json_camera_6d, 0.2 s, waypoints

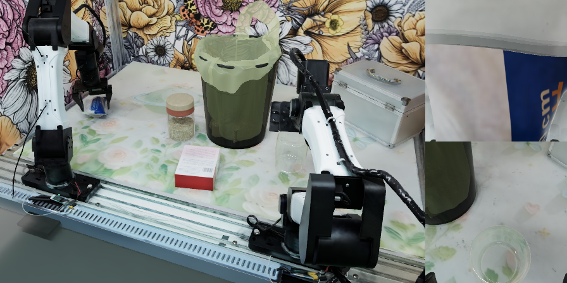R 202 -49 924, 7 3 100, 100 6 -7, 93. L -389 -115 1298, 0 83 56, 97 -14 21, 77. Camera 668, 0 -82 -57
{"right": {"position": [0.202, -0.049, 0.924], "rotation": [0.063, -0.998, 0.029, 0.996, 0.061, -0.070], "gripper": 0.093}, "left": {"position": [-0.389, -0.115, 1.298], "rotation": [-0.252, -0.541, 0.802, 0.968, -0.143, 0.207], "gripper": 0.077}}

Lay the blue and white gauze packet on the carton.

{"right": {"position": [0.202, -0.048, 0.924], "rotation": [0.063, -0.998, 0.030, 0.996, 0.061, -0.070], "gripper": 0.094}, "left": {"position": [-0.389, -0.115, 1.298], "rotation": [-0.251, -0.542, 0.802, 0.968, -0.142, 0.207], "gripper": 0.072}}
